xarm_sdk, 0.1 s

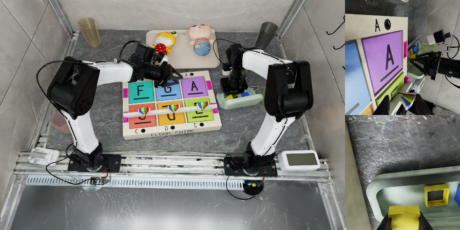R 311 -246 52, -1 0 -100, 18 -98 0, 30. L 339 -14 123, 12 -86 -50, 6 -49 87, 27. Camera -197 -1 840, 45 1 -89, 2 -100 1
right.set_servo_cartesian([311.3, -245.6, 51.7, -179.9, 0.6, 10.4])
right.set_gripper_position(279)
left.set_servo_cartesian([338.9, -14.3, 122.7, 119.8, -0.5, 7.6])
left.set_gripper_position(253)

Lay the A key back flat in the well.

right.set_servo_cartesian([313.6, -245.5, 62.1, -180.0, -0.4, 10.4])
right.set_gripper_position(0)
left.set_servo_cartesian([338.9, -14.3, 122.7, 119.7, -0.5, 7.5])
